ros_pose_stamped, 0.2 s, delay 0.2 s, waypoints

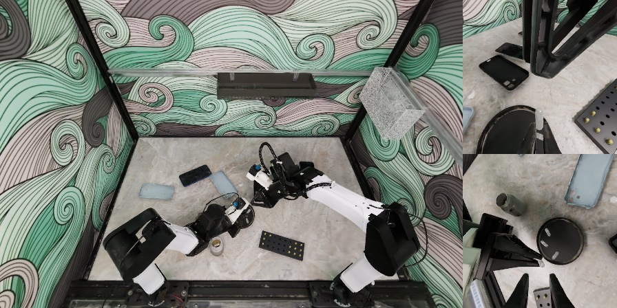R 274 -26 157, 6 64 -77, 74 -54 -40, 22. L 252 8 93, 53 -76 -39, -82 -57 1, 10. Camera -135 62 908, 64 0 -77, 0 -100 0
right_pose: {position: {x: 0.2738, y: -0.0257, z: 0.1568}, orientation: {x: -0.863, y: -0.373, z: -0.163, w: 0.300}}
right_gripper: {position: 0.0221}
left_pose: {position: {x: 0.2523, y: 0.0079, z: 0.0933}, orientation: {x: 0.740, y: -0.382, z: 0.489, w: 0.259}}
left_gripper: {position: 0.0095}

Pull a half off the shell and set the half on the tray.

right_pose: {position: {x: 0.2709, y: -0.0192, z: 0.1544}, orientation: {x: -0.858, y: -0.386, z: -0.156, w: 0.299}}
right_gripper: {position: 0.0220}
left_pose: {position: {x: 0.2566, y: 0.0032, z: 0.1163}, orientation: {x: 0.708, y: -0.331, z: 0.568, w: 0.261}}
left_gripper: {position: 0.0070}
